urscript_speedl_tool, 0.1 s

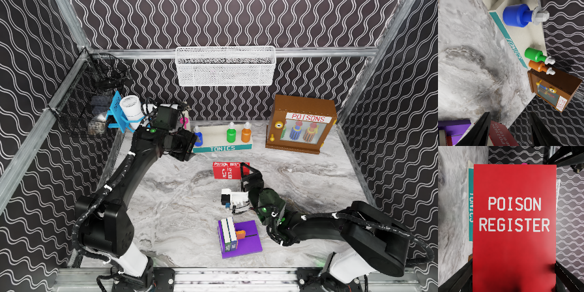R 82 699 436, -36 7 93, -8 -100 4, 80. L -93 656 518, 46 77 45, 39 -63 67, 47. Camera 888, -1 78 62, 100 1 0

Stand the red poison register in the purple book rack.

speedl(in_tool([0.000, 0.007, 0.001, 0.00, 0.00, 0.00]), a=5) # right
rq_move(75) # right
speedl(in_tool([-0.068, -0.006, -0.029, 0.19, -0.50, -0.46]), a=5) # left
rq_move(126) # left
